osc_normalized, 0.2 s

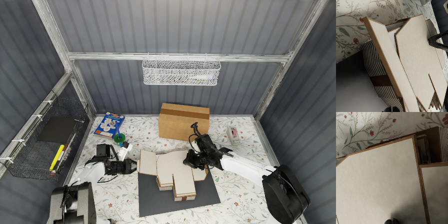R 332 -8 98, 24 58 -78, -11 -78 -61, 0. L 291 223 117, 34 -80 -49, -31 -59 75, 0. Camera -84 62 902, 69 3 -72, 4 -100 0

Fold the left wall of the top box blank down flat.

[0.000, -0.003, 0.000, 0.000, 0.000, 0.000, 1.00, 0.018, -0.178, 0.176, 0.215, 0.008, 0.071, 1.00]
